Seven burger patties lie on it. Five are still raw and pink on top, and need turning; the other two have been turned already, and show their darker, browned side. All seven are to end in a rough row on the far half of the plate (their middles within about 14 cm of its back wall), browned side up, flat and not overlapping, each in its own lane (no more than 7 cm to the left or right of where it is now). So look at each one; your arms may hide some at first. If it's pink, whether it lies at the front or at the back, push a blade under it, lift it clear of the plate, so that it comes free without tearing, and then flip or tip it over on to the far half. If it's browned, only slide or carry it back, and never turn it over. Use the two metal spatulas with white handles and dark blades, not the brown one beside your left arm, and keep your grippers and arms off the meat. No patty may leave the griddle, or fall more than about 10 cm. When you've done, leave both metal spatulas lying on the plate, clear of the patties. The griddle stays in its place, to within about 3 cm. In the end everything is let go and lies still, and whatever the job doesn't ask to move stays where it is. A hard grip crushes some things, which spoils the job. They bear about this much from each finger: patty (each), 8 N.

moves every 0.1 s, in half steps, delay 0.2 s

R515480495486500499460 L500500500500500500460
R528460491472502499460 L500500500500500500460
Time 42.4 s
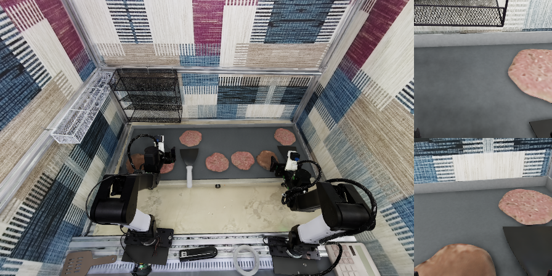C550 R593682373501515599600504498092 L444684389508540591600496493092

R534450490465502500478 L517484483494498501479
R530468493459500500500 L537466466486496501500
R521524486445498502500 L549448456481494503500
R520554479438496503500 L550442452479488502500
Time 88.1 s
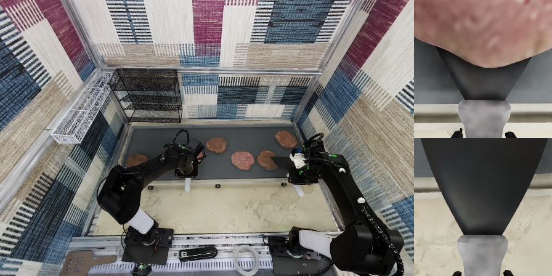C550 R594675336500597522600500500031 L477690351501599515600499502031

R461512458504502499490 L495516471468502506490
R465514479509498498490 L494516468468502506490
R475530493509498498490 L494516466470502507490
R487540506509500498490 L494518464472502507490
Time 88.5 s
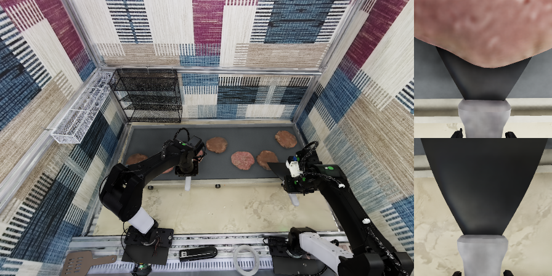C550 R586676328499597524600501500031 L477688351501599511600499502031

R497534516509502498490 L494524464474502507490
R501526514505502497490 L494528466475502505490
R502516513503502496490 L494528468477502506490
R503516507 L496528469477502506490
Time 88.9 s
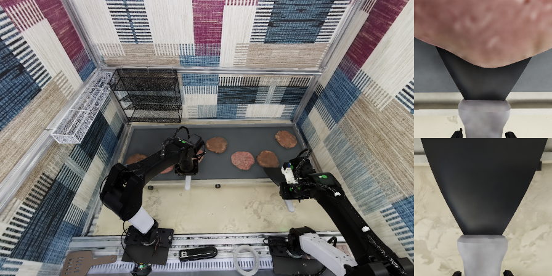C550 R584682325498597525600502502031 L477686351501600509600498503031

R504516503499500496490 L495528471478502506490
R504516499 L493528470478502506490
R504514501497500495490 L495524475480502507490
R504516499497500495490 L496518479487502506490
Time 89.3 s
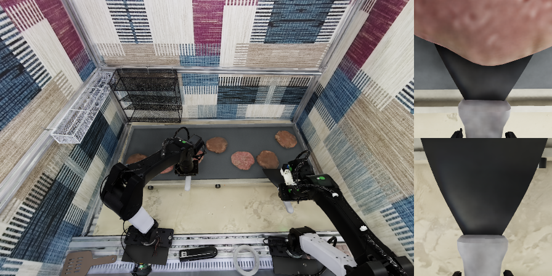C550 R583685324498597524600502502031 L477687350501600506600499503031

R504514501497500495490 L496508487493502503490
R506512503 L497502493
R505506505 L499502496
R505504507
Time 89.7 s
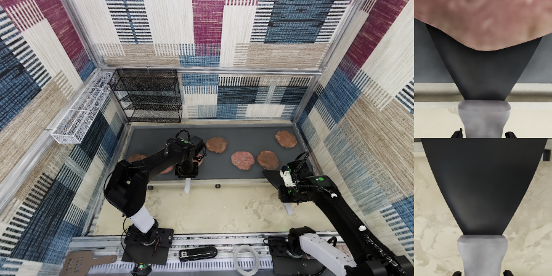C550 R583687323498597522600501502031 L477689347499600500600501502031

R505504507
R504504509
R503504507
R503504505
R502500502
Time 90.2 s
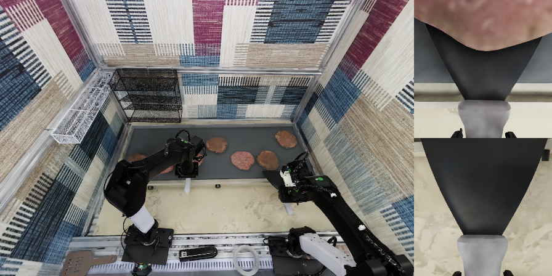C550 R584687323499598522600501502031 L477689347499600500600501502031

hold
hold
hold
hold
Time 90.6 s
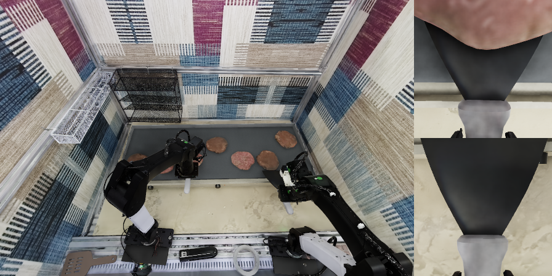C550 R584687324500597522600500502031 L477690347499600499600501502031

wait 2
R499514506504498501490
R498530510506498501490
R499536504504498501490
R498530498500498500490
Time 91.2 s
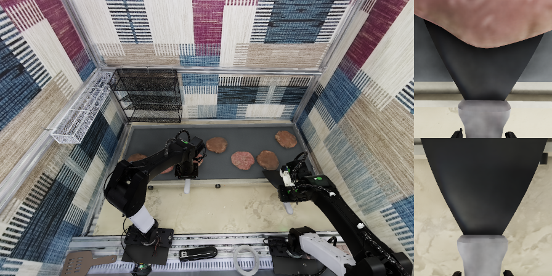C550 R584689324500597523600500502031 L477690347499600499600501502031

R497508514
R497498526498500500490
R495488550
R492476576498500500490
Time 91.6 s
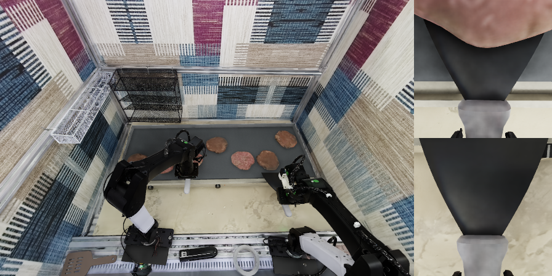C550 R584693323500598521600499502031 L477689347499600499600501502031

R490468584496498501490
R491466580491494502490
R497460579491494502490 L500490500492500500490
R504456578489496502490 L498482500484500499490
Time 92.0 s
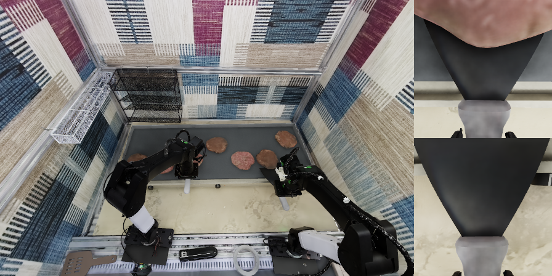C550 R583692331502599513600498502031 L477689347499600499600501502031

R507460562489498502490 L500478502482500499490
R505466562491498502490 L502486502486498499490
R505470562493500505490 L499498494487494502490
R505474560493500505490 L498502489489494504490
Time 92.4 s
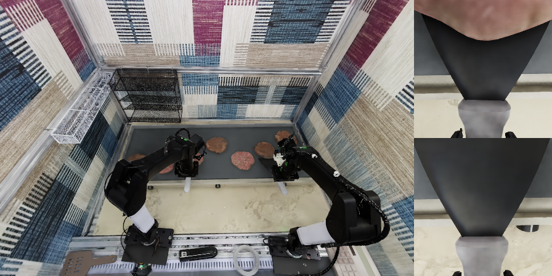C550 R584687345503600509600497503031 L477687347500600496600500501031

R506478568493500505490 L495498471491494504490
R503482570491498504490 L493494452491494506490
R500486553493498505490 L492494454491494506490
R500488555491498504490 L489482451491496506490
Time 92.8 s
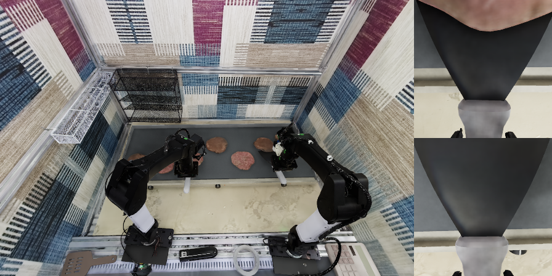C550 R585685357503600506600497502031 L477686345500600492600500502031

R501484557491500504490 L488476457491496504490
R502484555491500504490 L489480463493498505490
R503486562493500503490 L486470465491498506490
R503486560491500504490 L484464466488498508490
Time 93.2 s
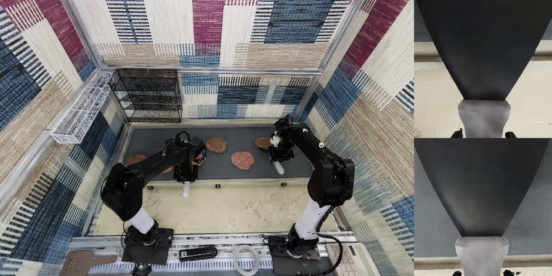C550 R585684369503600504600497503031 L477684339499600491600501501031

R502486545493500505490 L485466473488498508490
R503488551497500504490 L489444492493498507490
R503486549499500504490 L491424506497500506490
R503484539 L492436509
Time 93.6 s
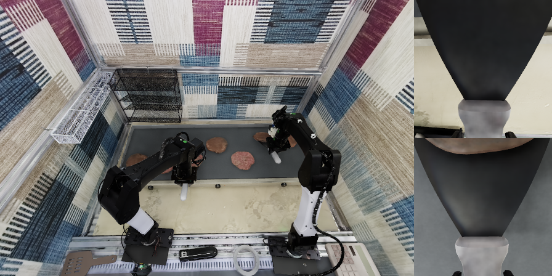C550 R585684381503600504600497502031 L475680334496599487600504499031

R502486533503498505490 L497450528504502503490
R502486521505498505490 L498464544507502503490
R503484529509498504490 L503458570516502503490
R501486527509500504490 L504468568516502503490
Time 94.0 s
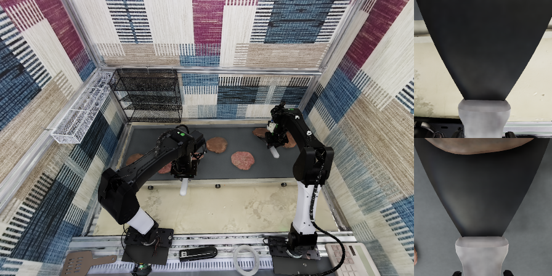C550 R585684389503600506600497502031 L476670337499599490600501498031

R503488507509500504490 L498480577513502505490
R503492484506500503490 L494492584511504504490
R504492468 L494496588509502504490
R503474452505500505490 L492504594507502505490
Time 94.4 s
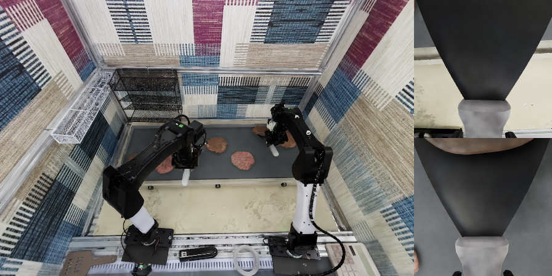C550 R585685391503600508600497502031 L478664346501600498600499497031

R504456446511500504490 L494508599507500505490
R504454436511500504490 L495512605505500505490
R503460454509500504490 L493514578503500507490
R503464454509500504490 L498514577507498503490
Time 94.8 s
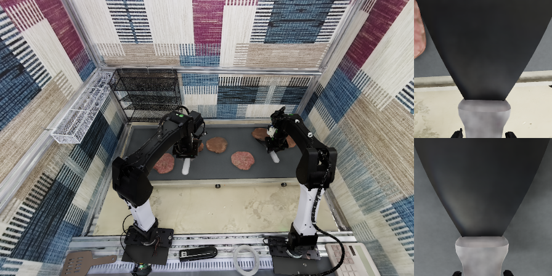C550 R585688383503600505600497502031 L477663359501600501600499497031

R502466445507500503490 L501512582512496500490
R503466421506502503490 L504512598517494497490
R502462437507502503490 L502512588515494497490
R499456441509506504490 L485518534508496500490
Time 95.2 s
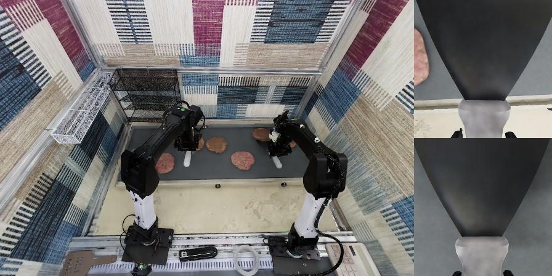C550 R586686374503600506600497502031 L478664369501600505600499498031

R497460440507510503490 L468518484502498502490
R496466424504514503490 L455518449
R497470440502512502490 L463502460502500502490
R483470440502512502490 L462494462506500501490
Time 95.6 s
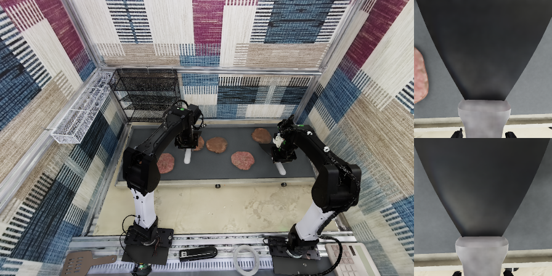C550 R586682364503600509600497500031 L476669372501600506600499499031

R469474437500512502490 L461500460504500501490
R462480422498514502490 L450516440
R471478436498512502490 L459510458499498504490
R469478437500514500490 L463506460500498502490
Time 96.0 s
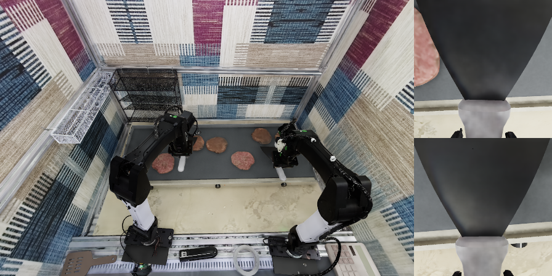C550 R583679355502600510600498495031 L470669362501600506600499499031

R461482436500514500490 L461508458
R447484423498512500490 L452518440495500503490
R461484438498512500490 L462510452
R462484442500510500490 L464508455
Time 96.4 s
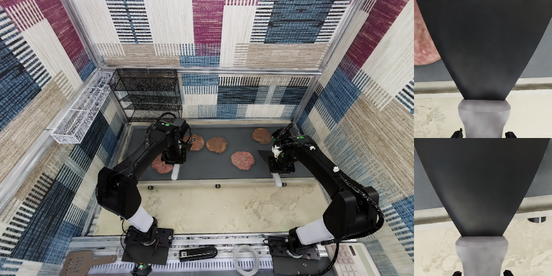C550 R576677347502599511600499492031 L464670353500600504600500499031

R458486441498508498490 L461514448495502503490
R445488433498506498490 L454520432493502505490
R459488448 L465512451493502503490
R468490453498504498490 L465512449493504503490
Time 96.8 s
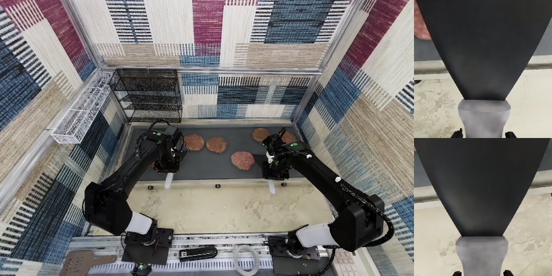C550 R566675339502599512600499492031 L458672344500600504600500498031

R470490456501500496490 L460514442491504502490
R459490449501496496490 L455520426489504502490
R469490458 L466512445491504502490
R475490471502498500490 L464514444496500501490
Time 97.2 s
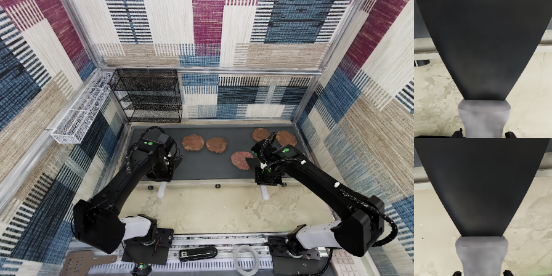C550 R557674333501599512600500495030 L452673335500600503600501496031

R473488481506496503490 L458518441498498500490
R478488488506496503490 L461518448500496500490
R472500495509496506490 L471518470504494499490
R474512507513498508490 L481524492506494499490
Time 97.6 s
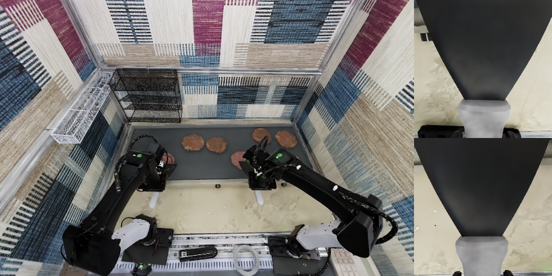C550 R550674328500599513600500500030 L446675325500600505600501497031

R488530498507500503490 L486536499502494500490
R504536491502500498490 L493538505
R515530486499500496490 L497532507
R517522487499500496490 L497528506
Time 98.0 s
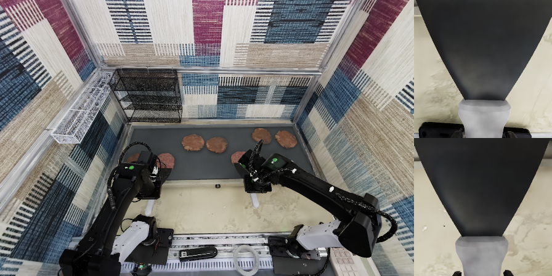C550 R547678327498599514600502502030 L442678321500600508600500500031

R514516488499500496490 L496526499
R510506492 L496526491492496500490
R507500495 L494524487490496500490
R507496497 L493522482487496502490
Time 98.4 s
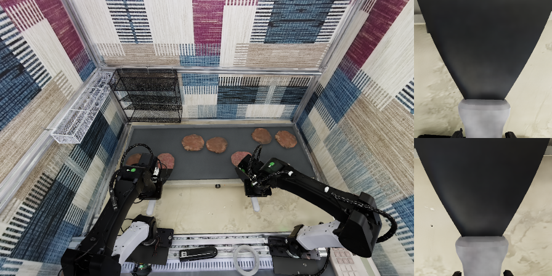C550 R549683325500599512600499502030 L442682323500599511600500500031

R507496497 L494520478486498501490
R509496496 L494520477486498501490
R509496496 L495520475484498501490
R509496496 L497516475484498501490
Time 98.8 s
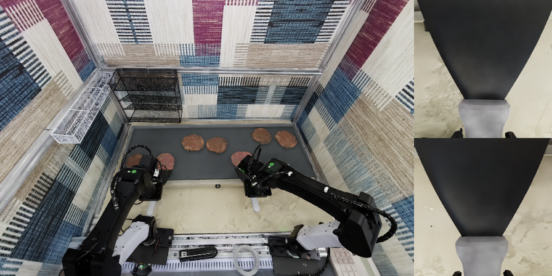C550 R549684325500599512600499502030 L442684322500599511600500500031

R507496497 L496512477484498501490
R505498497 L496510477486498501490
R505500497 L496510477486498501490
R503502496 L496510477486498501490
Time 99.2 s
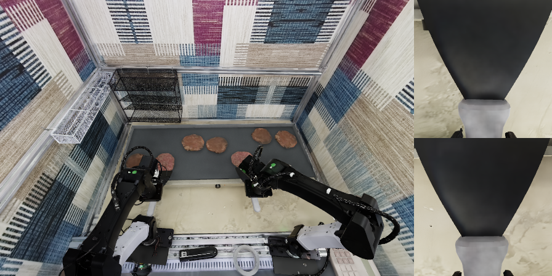C550 R549683325500599513600500502030 L442685322500599510600500501031

L496510477486498501490
L496510477486498501490
L496508477487498502490
L496508479487498502490
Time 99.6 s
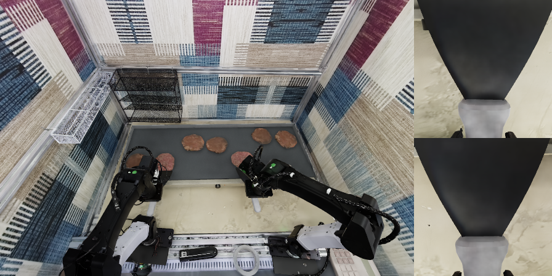C550 R550683325501599513600499502030 L442685322500599510600500501031

L498506479488498500490
L498504479490498500490
L498504479490498500490
L500504480490500500490
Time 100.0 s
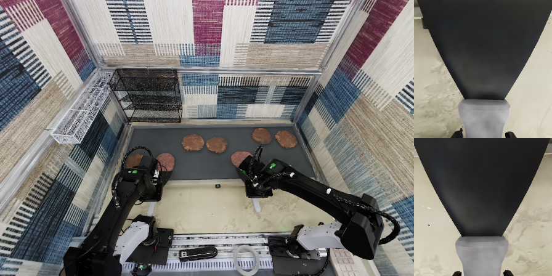C550 R550683324501599513600499502030 L442686322500600509600500501031

L500504480490500500490
R495520503503494505490 L498504479490500500490
R493540507508490510490 L498504479490500500490
R498550502505490507490 L500502480490500500490
R500544500505492507490 L500504480490500500490
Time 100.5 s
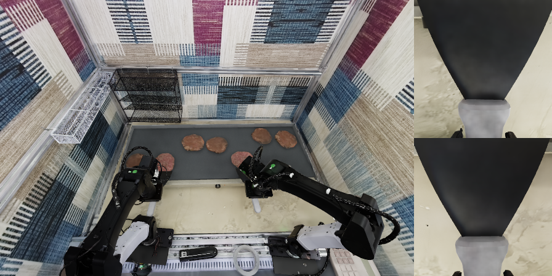C550 R550685324501599512600499502030 L442686322500600509600500502031

R495528503503494505490 L500504480490500500490
R498520502501496504490 L500502480492500500490
R490510521499502504490 L500502480492500500490
R485506538500506502490 L500502480492500500490
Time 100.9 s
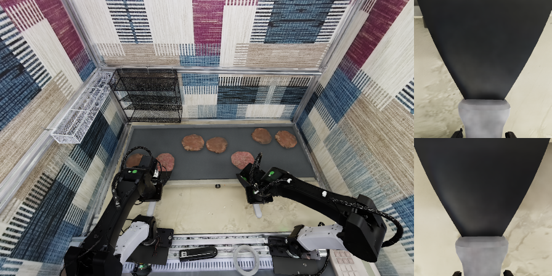C550 R552692322501599512600498505031 L441686322499600509600500502031

R477504559498508502490 L500504480490500500490
R469498580502510502490 L500504480490500500490
R471490592502500502490 L500502480492500500490
R479482590498486502490 L500502480492500500490
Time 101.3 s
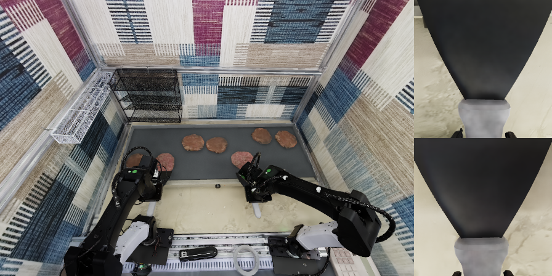C550 R552694324504600509600496503031 L441686322499600509600500502031

R486472595501484504490 L500502480492500500490
R491466602507488507490 L500502480490500500490
R492462598510492510490 L500502480490500500490
R491470600509494508490 L500502480492500500490
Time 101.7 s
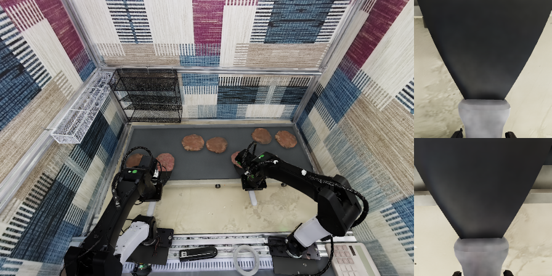C550 R550693337505600506600494504031 L441686322499600509600500502031

R489482602505494507490 L500502480492500500490
R488490585505496505490 L500502480492500500490
R492496584499496504490 L500502480490500500490
R496496585495496503490 L500502480490500500490
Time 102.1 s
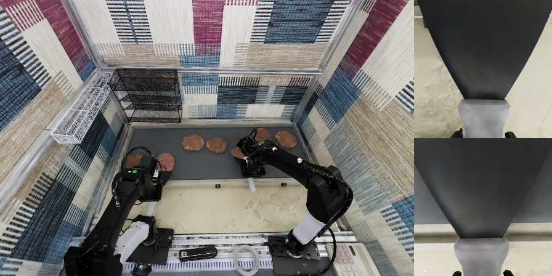C550 R550690350504600508600496504031 L441686322499600509600500502031

R495494603 L500502480492500500490
R496494607499498504490 L500502480492500500490
R494494586 L500502480490500500490
R490492586503498507490 L500484476482502501490
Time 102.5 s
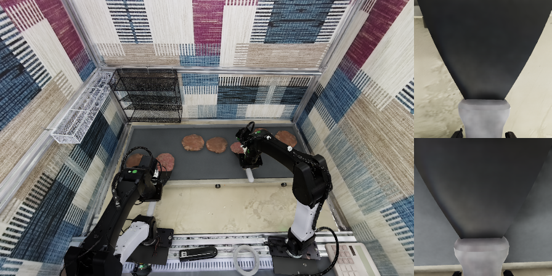C550 R550691363505600505600494504031 L441686322499600509600500502031

R492494586505498507490 L502466470471502501490
R492494588507500507490 L502454468465502500490
R491498590511500508490 L500450476472502499490
R491498580513500508490 L500458480478502500490
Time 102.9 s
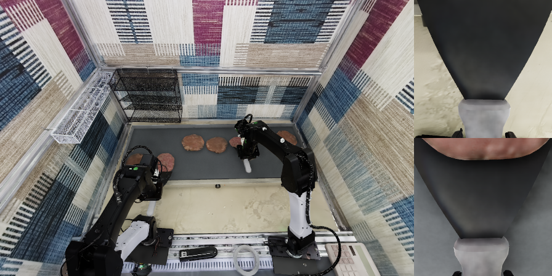C550 R549692376505600505600495504031 L442685322499600504600501502031

R493498572513498507490 L502464502492502499490
R493494560513498507490 L503470517
R496496556513498507490 L505478529509500498490
R496496552513500507490 L505482538513500498490
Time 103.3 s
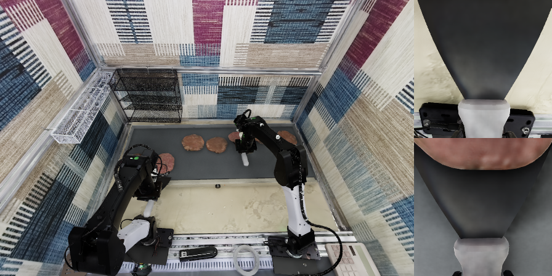C550 R548694386504600508600496503031 L441680317499599487600502501031

R499498551513500507490 L506486544515500497490
R499498551513500507490 L506486546517500497490
R497496548513500507490 L506486546519500497490
R497496546513500507490 L506486546519500497490
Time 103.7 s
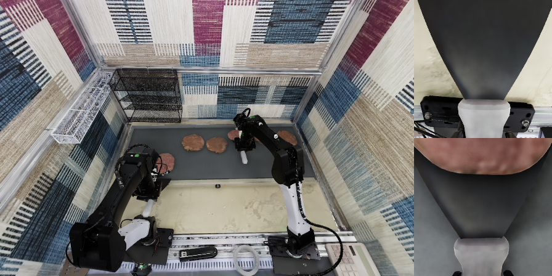C550 R548695389503600509600497503031 L441679317498599483600502501031

R498496542513500507490 L504490542517500497490
R497496538511500506490 L504496535514500499490
R497496538511500506490 L504498533514500499490
R497496538511500506490 L504498533514500499490
